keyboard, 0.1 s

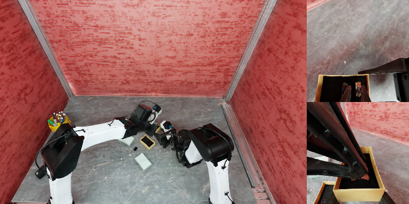R 23 734 503, -74 14 66, 66 0 75, 45. L 6 689 510, 48 69 54, 75 0 -67, 12. Camera 815, 0 71 71, 100 0 0

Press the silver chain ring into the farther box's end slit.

R> x3 L> f1 x1
